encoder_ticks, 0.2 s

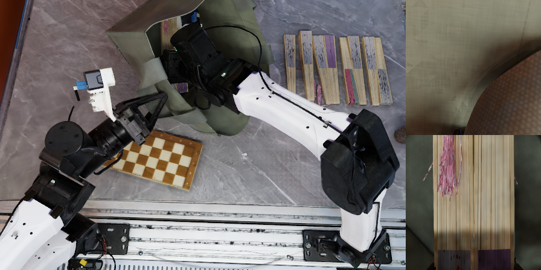R joints 48 118 95 -17 5 35, 403 106 143, 59 49 -64, 31 -87 -39, 54. L joints -26 43 23 19 20 -50, 253 117 252, 70 -71 -3, -43 -46 78, 18. Camera -2 22 817, 31 2 -95, 3 -100 -1
2590,3396,3125,1858,2105,2442,54,1755,2542,2304,2262,2271,1477,18

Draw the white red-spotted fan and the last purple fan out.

2593,3277,3093,1733,2100,2463,13,1750,2538,2306,2256,2255,1480,0
